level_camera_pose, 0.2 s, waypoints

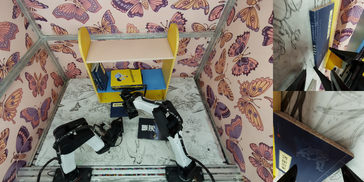R -65 856 516, -18 94 29, 45 34 -82, 76. L -116 846 438, 22 37 90, -1 -92 38, 45. Camera 882, -1 77 64, 100 1 0
R484714379482594529545534418076 L471712359522537590499408538045

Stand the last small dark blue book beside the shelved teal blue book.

R484709384481592533545538419075 L471711363523536590498407538045
